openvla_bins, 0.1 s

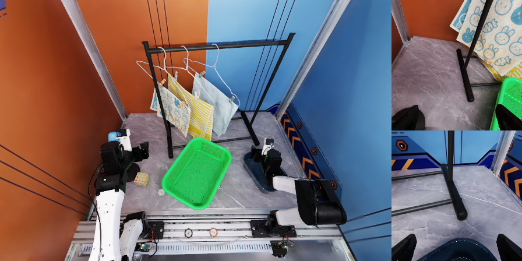R 374 101 917, 13 -51 85, 99 10 -9, 93. L -266 67 732, 8 -40 91, 98 -13 -14, 92. Camera 877, 0 -64 -77

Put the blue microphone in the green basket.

128 128 128 128 128 128 255 122 130 124 127 124 130 241
